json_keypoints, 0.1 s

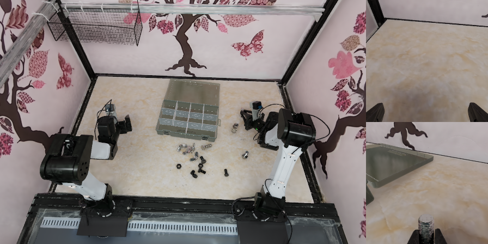R 474 -305 41, 84 48 -25, 49 -87 -4, 15. L 387 321 93, 91 10 -39, 12 -99 1, 88. Camera -161 0 897, 55 1 -83, 3 -100 0
{"right": {"points": [373.4, -363.0, 70.2, 465.5, -289.6, 41.2, 482.7, -320.1, 39.8]}, "left": {"points": [277.2, 308.3, 139.8, 393.3, 267.0, 93.5, 380.4, 374.4, 91.9]}}

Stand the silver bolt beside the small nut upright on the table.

{"right": {"points": [383.2, -365.6, 60.7, 478.1, -293.7, 39.7, 493.0, -319.5, 39.8]}, "left": {"points": [277.3, 308.4, 139.9, 393.4, 267.2, 93.7, 380.5, 374.6, 92.1]}}
